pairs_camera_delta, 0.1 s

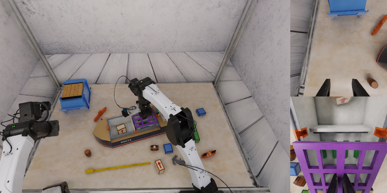R -5 111 908, 0 66 75, -28 -72 64, 10. L -426 148 760, -14 16 98, 99 -5 15, 33. Camera 865, -1 -66 -75

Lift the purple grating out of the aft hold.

R: position x=+8 y=+7 z=-67 rotation rx=+0.2 ry=+2.4 rz=+3.1 grip=-10 | L: position x=+0 y=+0 z=+0 grip=+1
